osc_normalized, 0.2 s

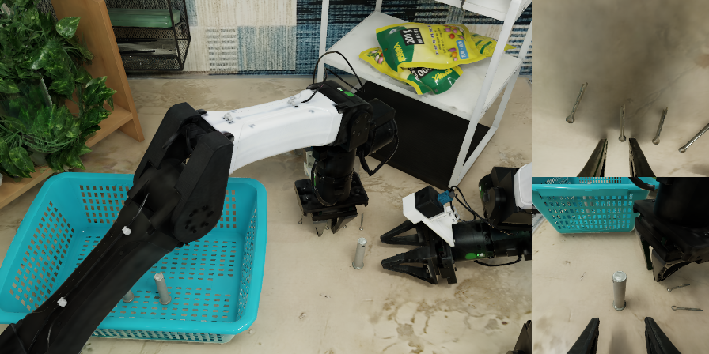R 244 -171 43, 10 93 -36, 99 -10 0, 44. L 313 -80 14, -2 1 -100, 21 -98 -1, 23. Camera -244 0 713, 69 2 -72, 2 -100 -2

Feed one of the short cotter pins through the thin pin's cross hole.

[0.000, 0.000, 0.000, 0.000, 0.000, 0.000, 0.07, 0.000, 0.000, 0.000, 0.000, 0.000, 0.000, 0.54]
